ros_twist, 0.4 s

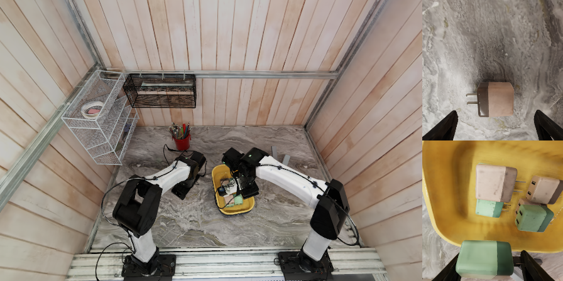R 253 -80 139, 7 -8 -99, 95 32 5, 64. L 306 186 49, 14 20 -97, 84 -54 1, 88. Camera -83 71 880, 63 -2 -77, -2 -100 0

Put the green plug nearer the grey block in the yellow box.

right_twist: {linear: {x: -0.001, y: -0.002, z: -0.001}, angular: {x: 0.00, y: 0.00, z: 0.00}}
right_gripper: {position: 0.024}
left_twist: {linear: {x: 0.000, y: 0.000, z: 0.001}, angular: {x: -0.01, y: 0.00, z: 0.01}}
left_gripper: {position: 0.088}
